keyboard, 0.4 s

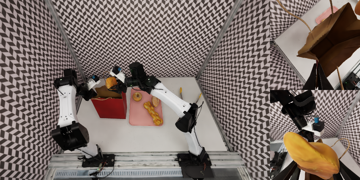R -144 522 466, -95 30 11, 11 -1 99, 69. L -265 609 461, 37 83 42, 73 3 -69, 2. Camera 879, -1 78 63, 100 1 0

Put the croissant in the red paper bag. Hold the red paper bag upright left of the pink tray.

R> a8 f20 w2 l2 x15 L> x2
